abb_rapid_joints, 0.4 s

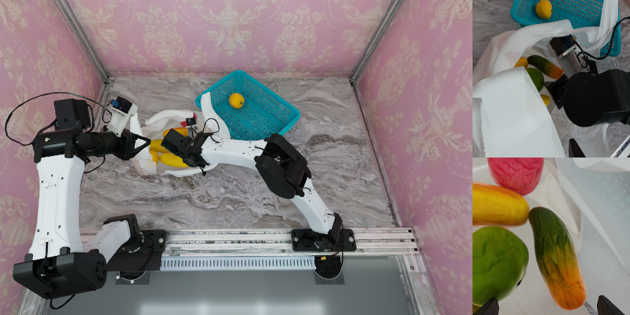R joints 63 128 100 -40 35 44, 314 103 75, 64 1 -77, 16 -98 12, 78. L joints 11 56 64 -67 39 28, 228 239 260, 51 -54 -67, -53 -81 25, 27. Camera -164 -15 872, 48 -1 -88, -1 -100 1
T_ROB_R: MoveAbsJ [62.8,128.0,100.1,-39.7,34.8,43.8], vmax, fine, tool0;
T_ROB_R: g_MoveTo 77.7;
T_ROB_L: MoveAbsJ [10.9,56.0,63.7,-67.2,39.2,27.7], vmax, fine, tool0;
T_ROB_L: g_MoveTo 27.4;

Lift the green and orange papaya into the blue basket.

T_ROB_R: MoveAbsJ [62.5,128.6,101.0,-44.3,38.2,45.8], vmax, fine, tool0;
T_ROB_R: g_MoveTo 77.9;
T_ROB_L: g_MoveTo 17.8;
